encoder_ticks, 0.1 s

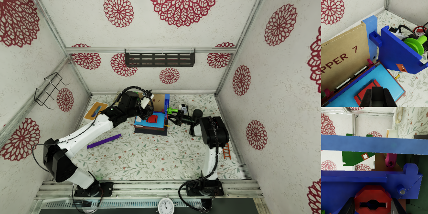R joints 3 118 47 71 -70 90, 399 -125 152, 28 96 1, 3 0 -100, 42. L joints -38 91 82 -25 8 4, 358 -9 280, 57 -62 -54, -73 -68 0, 13. Camera -130 -64 879, 64 0 -77, -1 -100 0
2078,3391,2581,2857,1249,3074,42,1614,3086,2983,1762,2139,2092,13

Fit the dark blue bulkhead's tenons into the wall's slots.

2077,3395,2601,2833,1261,3095,0,1614,3086,2983,1762,2139,2092,0
